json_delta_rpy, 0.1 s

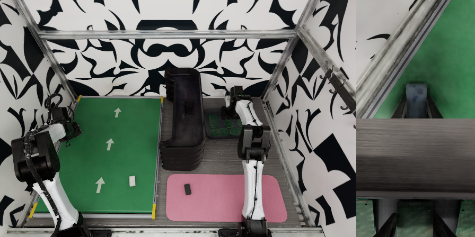R 595 -327 20, 37 2 -93, 6 -100 0, 47. L 475 492 34, 46 30 -84, 54 -84 0, 21. Camera -104 -43 911, 61 -1 -79, -1 -100 1

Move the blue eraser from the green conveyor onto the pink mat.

{"right": {"position": {"x": -2.4, "y": 0.7, "z": 7.7}, "rotation": {"roll": 0.5, "pitch": -0.2, "yaw": -0.3}, "grip": 0.40}, "left": {"position": {"x": -6.8, "y": -7.0, "z": 6.5}, "rotation": {"roll": -0.1, "pitch": 0.9, "yaw": 0.4}, "grip": 0.16}}
